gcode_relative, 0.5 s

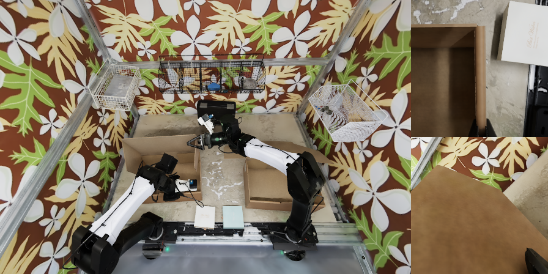R 324 133 260, 0 98 -21, 66 -16 -74, 94. L 141 190 115, 1 -35 -94, -100 -6 1, 9. Camera -103 47 878, 59 4 -80, 2 -100 -4

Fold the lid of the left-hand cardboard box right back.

T1 G91 G1 X29.8 Y2.7 Z8.4 A-0.5 B12.8 C-2.2 S94.6
T2 G91 G1 X0.0 Y0.0 Z0.0 A0.0 B0.0 C0.0 S6.4
